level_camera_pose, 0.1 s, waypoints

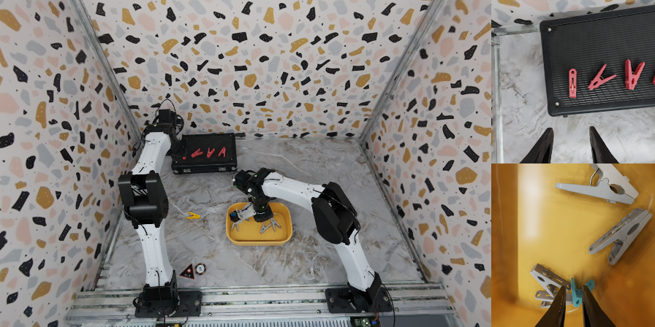R 75 840 419, 8 100 -2, -31 4 95, 17. L -262 724 658, -2 88 47, 100 4 -2, 41. Camera 879, 1 77 64, 100 -2 0
R519710355508600498469504595017 L434681415498588547600504498041

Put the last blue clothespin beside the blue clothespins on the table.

R519715355510599497467506594018 L435681415497588547600504498042
